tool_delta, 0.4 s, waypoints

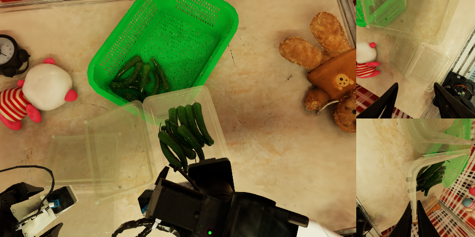R 50 547 56, -5 87 49, -18 -49 85, 12. L -244 564 -12, 21 92 32, 50 18 -85, 72. Camera 749, 0 96 28, 100 0 0

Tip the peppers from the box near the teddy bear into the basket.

R536552526512520493496 L500500500500500500501
